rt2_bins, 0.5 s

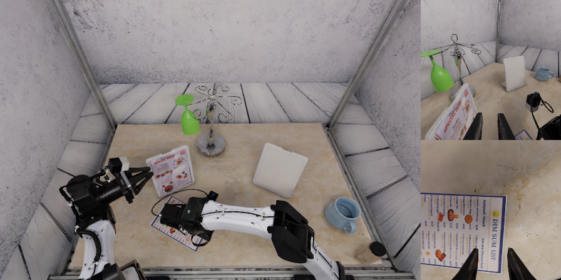R 188 97 72, 34 -9 -94, -45 -89 -8, 34. L 270 263 290, 56 -83 0, -83 -56 2, 16. Camera -131 73 903, 66 -1 -75, -1 -100 0

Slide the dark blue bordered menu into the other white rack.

0 126 129 127 128 130 124 159 128 128 128 128 129 128 212
